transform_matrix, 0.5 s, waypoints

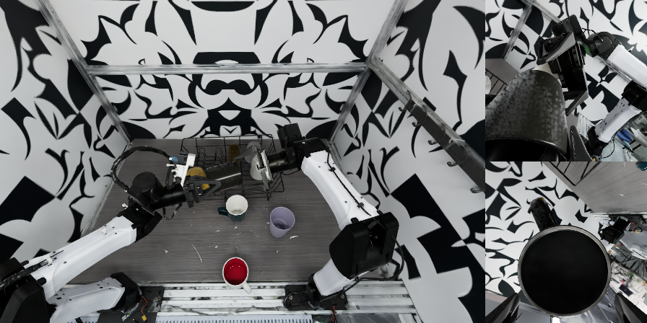R 299 -59 307, -11 95 -29, -75 -28 -60, 94. L 262 15 304, 26 -96 5, -78 -18 60, 7. Camera -52 -56 802, 62 -1 -78, -1 -100 1
right matrix: 0.652 -0.750 -0.113 0.299 -0.152 -0.276 0.949 -0.059 -0.743 -0.602 -0.294 0.307; gripper: 0.094
left matrix: 0.566 -0.783 0.258 0.262 0.191 -0.180 -0.965 0.015 0.802 0.596 0.048 0.304; gripper: 0.007

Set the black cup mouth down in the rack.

right matrix: 0.657 -0.747 -0.106 0.304 -0.155 -0.272 0.950 -0.034 -0.738 -0.607 -0.294 0.291; gripper: 0.095
left matrix: 0.570 -0.779 0.262 0.263 0.192 -0.184 -0.964 0.015 0.799 0.600 0.045 0.303; gripper: 0.000
